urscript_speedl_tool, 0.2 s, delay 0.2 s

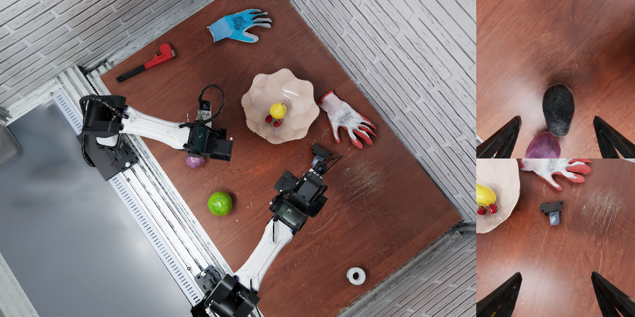R 193 1294 127, 29 88 38, 81 0 -59, 89. L -108 1363 306, 4 91 41, 99 1 -12, 90. Camera 1443, 0 99 16, 100 0 0

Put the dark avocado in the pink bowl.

speedl(in_tool([0.000, 0.000, 0.000, 0.00, 0.00, 0.00]), a=5) # right
rq_move(1) # right
speedl(in_tool([-0.041, 0.039, 0.103, -0.21, 0.00, 0.15]), a=5) # left
rq_move(0) # left
